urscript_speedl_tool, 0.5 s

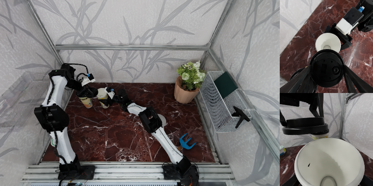R -284 767 609, -97 3 26, 26 2 97, 78. L -345 671 579, 49 83 28, 50 -1 -86, 73. Camera 894, 0 77 64, 100 0 0

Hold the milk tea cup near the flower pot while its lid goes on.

speedl(in_tool([0.000, 0.000, 0.000, 0.00, 0.00, 0.00]), a=5) # right
rq_move(50) # right
speedl(in_tool([0.063, 0.007, 0.065, 0.00, 0.00, 0.00]), a=5) # left
rq_move(63) # left
